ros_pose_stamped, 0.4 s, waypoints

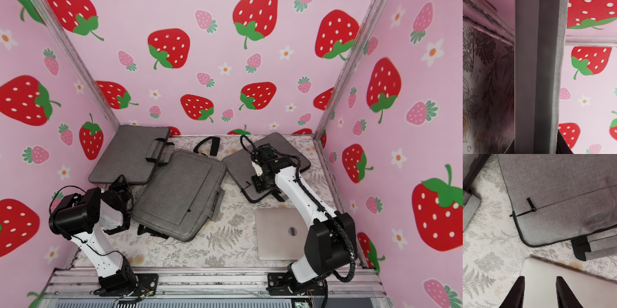R 327 -199 150, 29 9 -95, 31 -95 1, 35. L 413 440 86, 95 30 -11, 11 2 99, 23. Camera -92 -88 879, 63 1 -78, 0 -100 -2
right_pose: {position: {x: 0.3268, y: -0.1992, z: 0.1496}, orientation: {x: -0.976, y: -0.158, z: -0.150, w: 0.021}}
right_gripper: {position: 0.0351}
left_pose: {position: {x: 0.4130, y: 0.4397, z: 0.0863}, orientation: {x: 0.444, y: 0.597, z: 0.541, w: 0.392}}
left_gripper: {position: 0.0231}

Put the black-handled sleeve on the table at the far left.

right_pose: {position: {x: 0.3268, y: -0.1992, z: 0.1497}, orientation: {x: -0.976, y: -0.158, z: -0.151, w: 0.021}}
right_gripper: {position: 0.0360}
left_pose: {position: {x: 0.4107, y: 0.4534, z: 0.0771}, orientation: {x: 0.433, y: 0.599, z: 0.552, w: 0.386}}
left_gripper: {position: 0.0000}
